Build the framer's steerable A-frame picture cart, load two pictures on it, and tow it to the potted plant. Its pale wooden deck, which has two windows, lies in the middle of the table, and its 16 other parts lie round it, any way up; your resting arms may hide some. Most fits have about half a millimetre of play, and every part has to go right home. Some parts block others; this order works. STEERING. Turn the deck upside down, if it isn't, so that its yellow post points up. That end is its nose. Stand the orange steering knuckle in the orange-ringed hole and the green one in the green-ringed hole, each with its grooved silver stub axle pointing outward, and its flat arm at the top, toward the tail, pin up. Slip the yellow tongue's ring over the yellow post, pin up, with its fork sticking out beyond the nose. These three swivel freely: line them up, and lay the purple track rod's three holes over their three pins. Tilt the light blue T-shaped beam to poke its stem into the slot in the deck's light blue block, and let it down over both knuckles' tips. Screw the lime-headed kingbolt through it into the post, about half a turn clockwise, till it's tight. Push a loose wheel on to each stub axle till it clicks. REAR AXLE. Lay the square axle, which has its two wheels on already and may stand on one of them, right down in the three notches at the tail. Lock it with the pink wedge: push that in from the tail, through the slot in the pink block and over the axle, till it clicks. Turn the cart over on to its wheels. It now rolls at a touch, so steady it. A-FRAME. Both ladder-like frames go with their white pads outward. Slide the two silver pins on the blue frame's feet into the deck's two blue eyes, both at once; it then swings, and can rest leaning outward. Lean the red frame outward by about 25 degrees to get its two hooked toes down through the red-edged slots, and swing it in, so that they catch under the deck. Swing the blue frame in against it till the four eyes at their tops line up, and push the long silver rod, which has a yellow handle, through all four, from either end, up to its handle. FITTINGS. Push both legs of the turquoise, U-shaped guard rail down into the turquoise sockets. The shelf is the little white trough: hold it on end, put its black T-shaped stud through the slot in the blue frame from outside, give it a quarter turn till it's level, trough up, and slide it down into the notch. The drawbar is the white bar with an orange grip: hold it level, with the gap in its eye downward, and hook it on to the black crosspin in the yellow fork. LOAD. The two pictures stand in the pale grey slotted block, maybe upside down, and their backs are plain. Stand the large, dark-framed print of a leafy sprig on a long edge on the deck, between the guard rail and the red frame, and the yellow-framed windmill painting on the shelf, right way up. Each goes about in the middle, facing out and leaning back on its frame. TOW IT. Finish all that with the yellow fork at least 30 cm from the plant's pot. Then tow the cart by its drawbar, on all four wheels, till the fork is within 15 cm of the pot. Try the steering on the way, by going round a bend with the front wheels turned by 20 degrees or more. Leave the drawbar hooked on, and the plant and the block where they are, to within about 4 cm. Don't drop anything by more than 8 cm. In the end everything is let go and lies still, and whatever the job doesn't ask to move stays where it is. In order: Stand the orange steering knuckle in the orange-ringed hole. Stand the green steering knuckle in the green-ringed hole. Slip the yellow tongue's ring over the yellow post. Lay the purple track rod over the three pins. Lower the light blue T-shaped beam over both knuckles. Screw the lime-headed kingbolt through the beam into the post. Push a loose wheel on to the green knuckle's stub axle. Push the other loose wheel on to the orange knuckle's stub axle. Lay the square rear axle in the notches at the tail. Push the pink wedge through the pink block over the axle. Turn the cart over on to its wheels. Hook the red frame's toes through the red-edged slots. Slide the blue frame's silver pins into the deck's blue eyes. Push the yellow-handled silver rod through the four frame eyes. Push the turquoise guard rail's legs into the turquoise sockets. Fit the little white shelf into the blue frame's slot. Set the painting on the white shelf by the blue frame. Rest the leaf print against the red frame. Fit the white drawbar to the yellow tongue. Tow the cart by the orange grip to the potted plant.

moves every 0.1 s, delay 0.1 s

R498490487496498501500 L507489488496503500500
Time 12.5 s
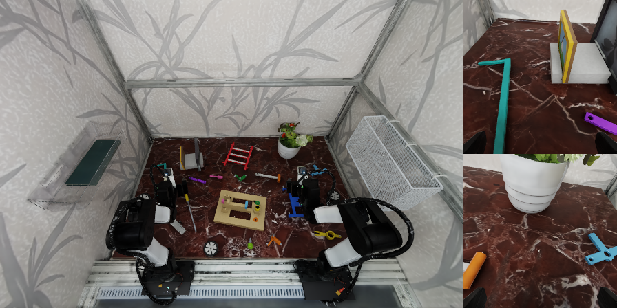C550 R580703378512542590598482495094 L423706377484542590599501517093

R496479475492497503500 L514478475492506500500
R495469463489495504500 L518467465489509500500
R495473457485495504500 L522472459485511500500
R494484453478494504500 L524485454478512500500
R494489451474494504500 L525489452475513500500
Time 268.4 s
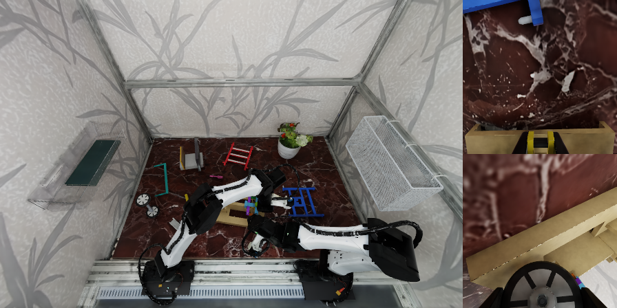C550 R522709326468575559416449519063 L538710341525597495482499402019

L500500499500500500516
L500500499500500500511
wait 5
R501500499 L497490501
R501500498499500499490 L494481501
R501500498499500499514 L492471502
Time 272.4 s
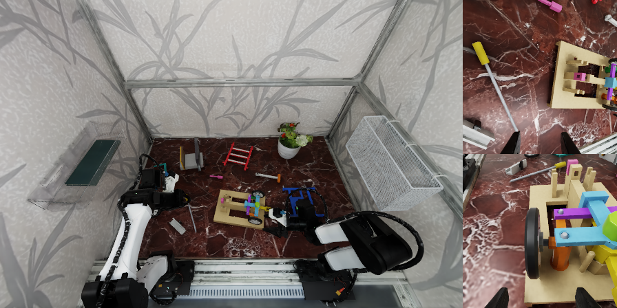C550 R531710325410540518521503598056 L448682338543582538589454500033

R496492500501499504500
R497496497
R497497497
R498499496
R498500495
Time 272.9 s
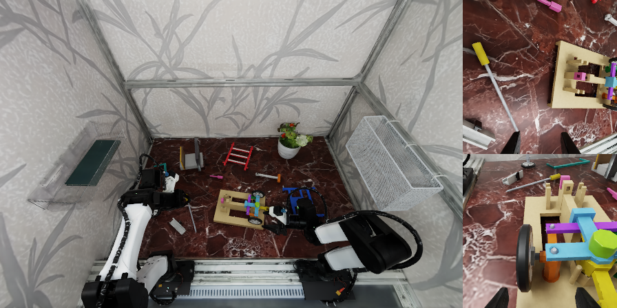C550 R530708327409536521523501597056 L448682338543582538589454499033

R499500495
R499500496
R500500497
hold
hold
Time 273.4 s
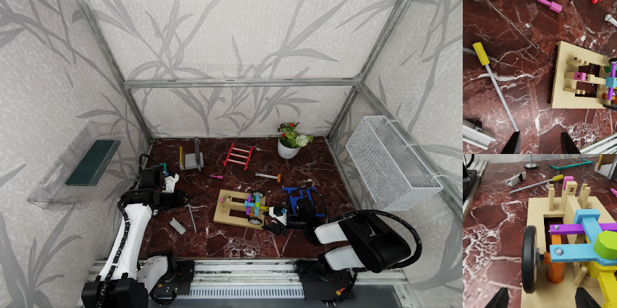C550 R529707326408535519521502598056 L448682338543582538589454499033

hold
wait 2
R498501501499502494500
R495501501497504488500
R494500504497507483500
R495502510496510480500
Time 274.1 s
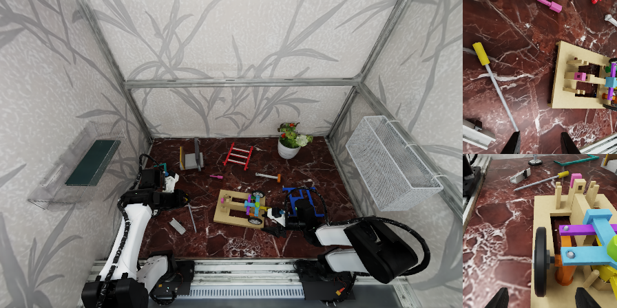C550 R528706324410539517519502598056 L448682338543582538589454499033

R499509510493513477500
R502514509491514475500
R505512509493512481500
R507509509496510487500
R506509509498508492500
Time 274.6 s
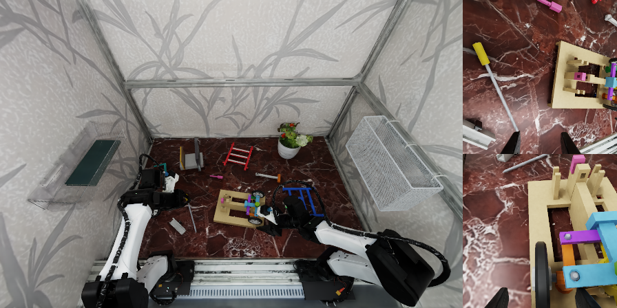C550 R524707325422559520526502596056 L448682338543582538589454499033

R500506510500506496500
R497501510502504498500
R495500511503504499500
R493498512504503500500
R493497513504503501500
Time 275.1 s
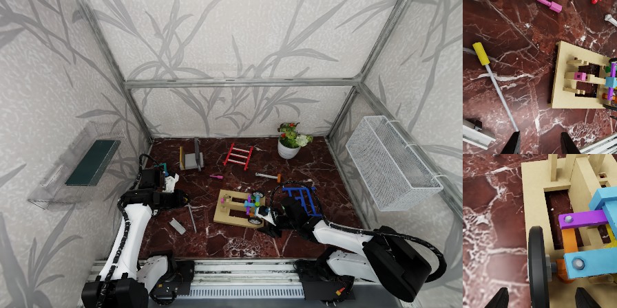C550 R525711325426564520530504595056 L448682338543582538589454499033

R493498513504503501500
R491496514504503501500
R492496513504503501500
R494494513504503501500
R495491513505503502500
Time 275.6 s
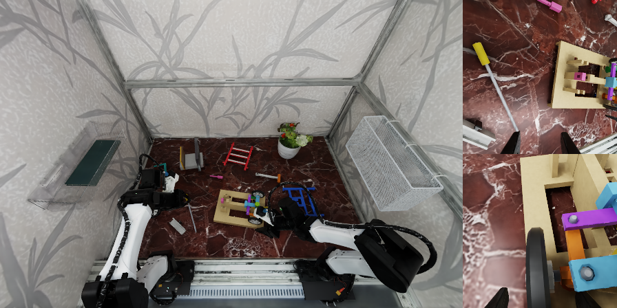C550 R524714325426565520530505595056 L448682338543582538589454499033

R495491513505503501500
R495491512505502501500
R495491512505502501500
R496491511504502502500
R497494507503501501500
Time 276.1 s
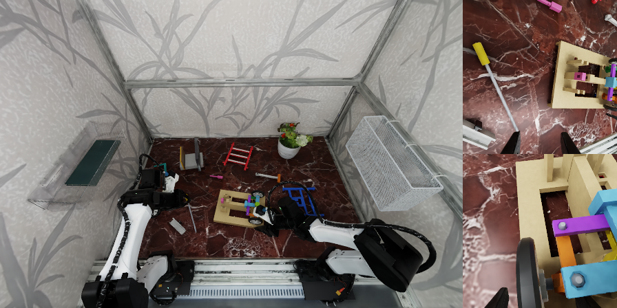C550 R522712327426563523531502595056 L448682338543582538589454499033

R500499503
hold
hold
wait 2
R500500501499497500500
R500498501499495500500
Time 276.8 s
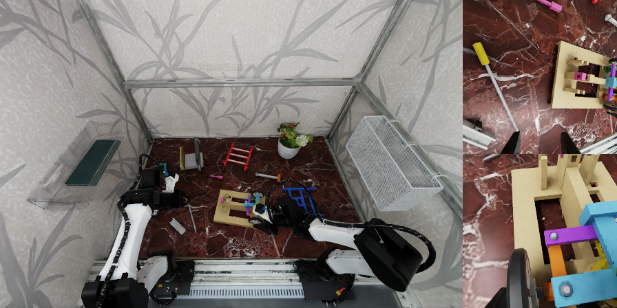C550 R522711328426563524532501595056 L448682338543582538589454499033

R500498500499493500493
R501499497499493500493
R500499496500494501494
R499499495500495501500
R499499495499496501500
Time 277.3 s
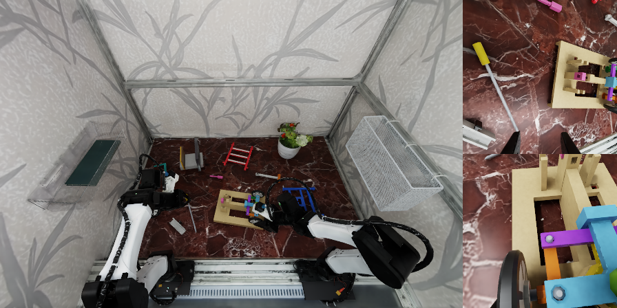C550 R522711329426563522529501596048 L448682338543582538589454499033

R499499496499496501500
R499499496499497501500
R499499497
R499499498500499501460
R499499499500499501460
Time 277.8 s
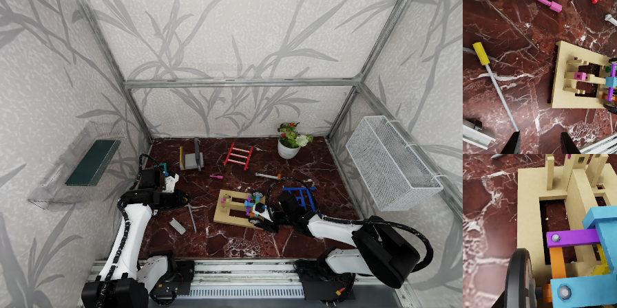C550 R522711328425563519526501597042 L448682338543582538589454499033

R499499500500500500465
R499499500500500500465
R499499500500500500465
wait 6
R500500500 L488493501498512508500
L475485502496524515500
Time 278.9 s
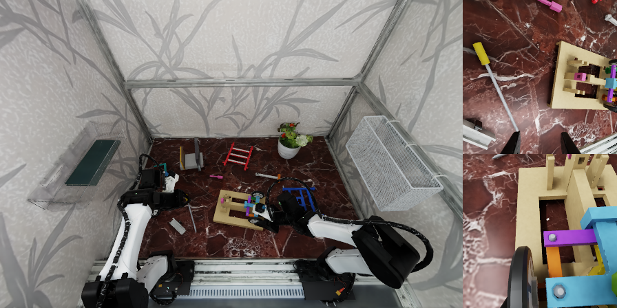C550 R522711328425563519525501597036 L448682337543582537589454499033

R500500500500500500514 L464480504496535520500
R500500500500500500506 L462482501496542523500
L468490491494542522510
L473491488494540520510
R504498499 L474494489494537518515
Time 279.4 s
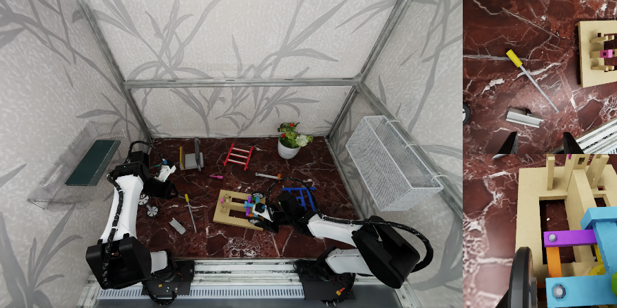C550 R522711328425563518525502597042 L433675342530594518591477464043

R508495499 L472496491495535518510
R512491497 L471497494496533518514
R514490495 L471497496498532519510
R518490493 L470498498497532519515
R521490491 L470499499496531519510
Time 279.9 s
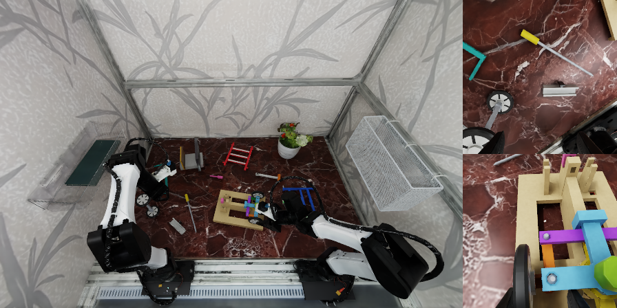C550 R525706328423561520526500597042 L423674342513599507574495433066

R524488490498499497500 L469500500494531518515
R525487487497498497500 L469501500493530517510
R529485489491505497500 L469502501491530517515
R533484491486512498500 L469503501490530516510
R535487494478522499500 L465506503490534519508
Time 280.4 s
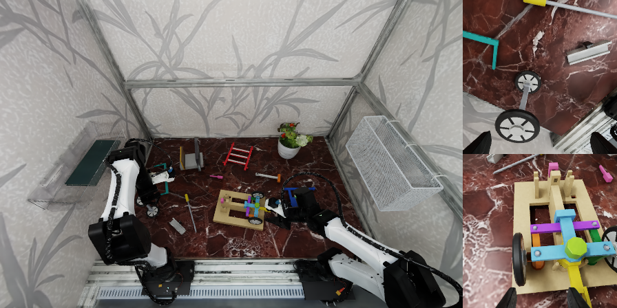C550 R534697329424560525531499595042 L413675343495600500550503413087

R536492496472529500500 L461510505490537521500
R537496498468534500500 L470508504493528516500
R538498501466537500500 L482507502494518510500
R539497503466539500500 L491502502497510505500
R540497504467541501500 L496501501497506502500
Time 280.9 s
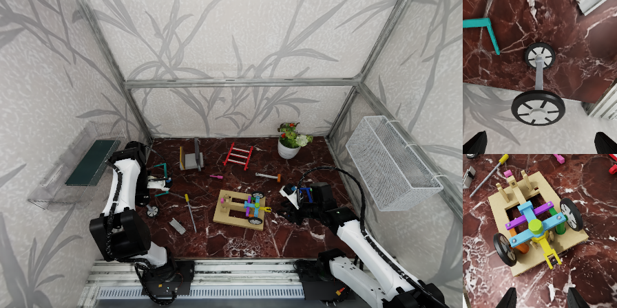C550 R546688333433565536562523575042 L404677344476597497520502402092

R540497504467541501500 L498502500497504501500
R540498503466542501500 L499502499497503500500
R540498503466542501500 L499502499
R540499503466542501500 L500502499
R530505497474530499500
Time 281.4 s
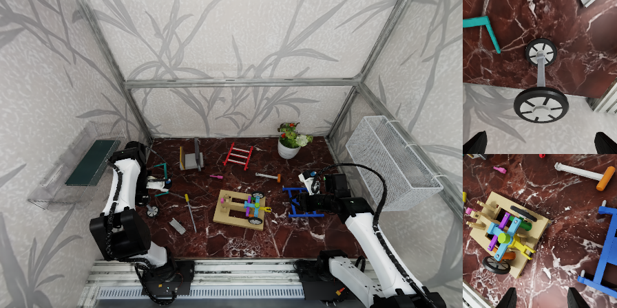C550 R560680339449575543586544525042 L403677344474597497516501401092

R518509493482519498500
R510512489489509498500
R507509491493506498500
R506508493495504497500
R505507494496502497500
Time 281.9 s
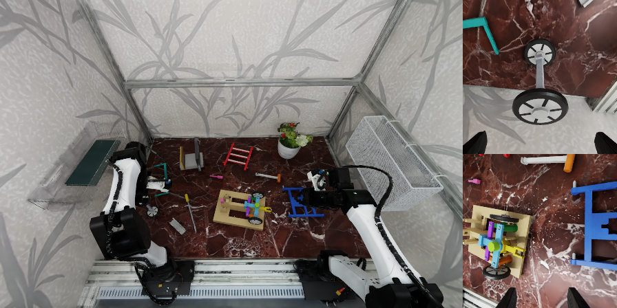C550 R565680340456581539588548500042 L403677344475597496515500401092

R505506495497502498500
R503505497
R501503498
R500503498
R500503499
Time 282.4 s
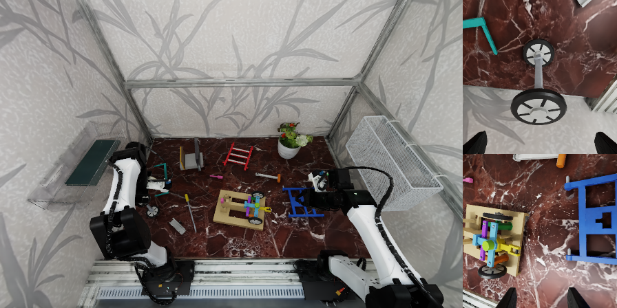C550 R566681338458583538589546497042 L403678344475597496515499401092

R500503499
R500502499
hold
hold
hold
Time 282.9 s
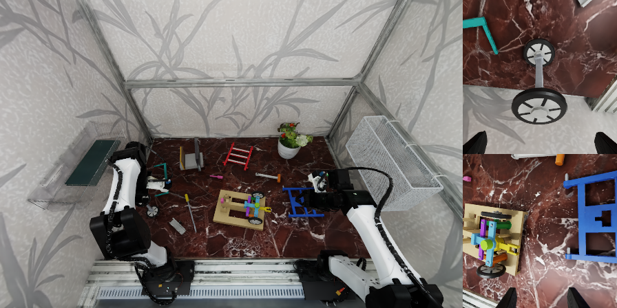C550 R566682338459583537589546497042 L403677344475597496515500401092

hold
L497509500501501500500
L495517500501502500500
L495518500
L495518500501503500500
L495515502502503500500
L496516501502503500500
L497514501502503501500
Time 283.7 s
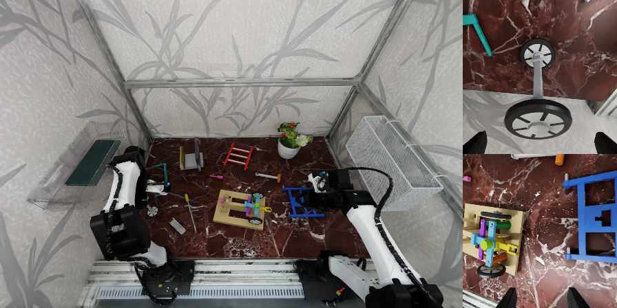C550 R566682338459583537589546497042 L400684343475597495515498401092

L499510502502503501500
L498508502502502501500
L498508501
L498510499
L499510499501502500493
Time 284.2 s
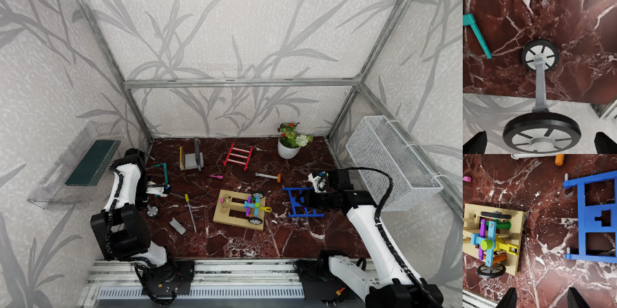C550 R566682338459583537589546497042 L400687344475597496514499401092

L499509499501502500493
L500506500502502500489
L500504500501501500493
L501503499
L501503499
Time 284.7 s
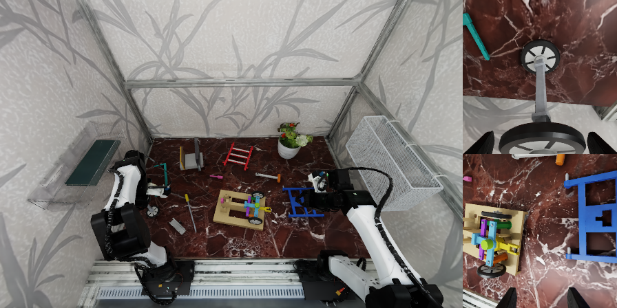C550 R566682338458583537589546497042 L399689344474597496513500401079

L501503499
L501502499
hold
hold
hold
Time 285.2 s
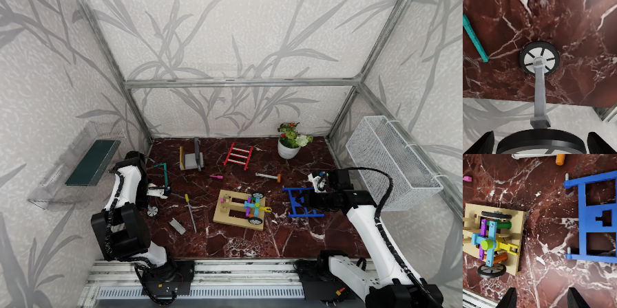C550 R566682338458583537589546497042 L399690344474597496512500401079

hold
hold
hold
hold
L501500500500500500491
L501500500500500500491
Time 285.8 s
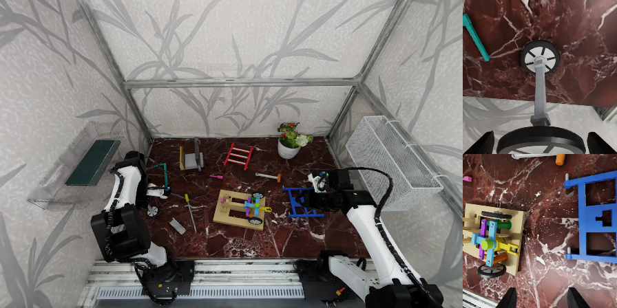C550 R566682338458583537589546497042 L399689344474597497512500401077

L501500500500500500482
L501500500500500500482
L500500500500500500482
L500500500500500500482
L501500500500500500491
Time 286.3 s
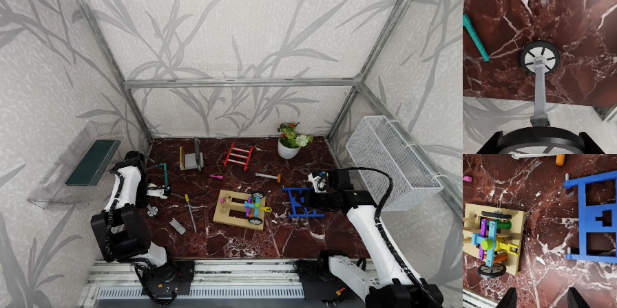C550 R566682338458583537589546497042 L399689344474597497512500401063

L501500500500500500491
L500500500500500500491
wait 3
L503485501501499499490
L505470501502498499490
L525464509510488493490
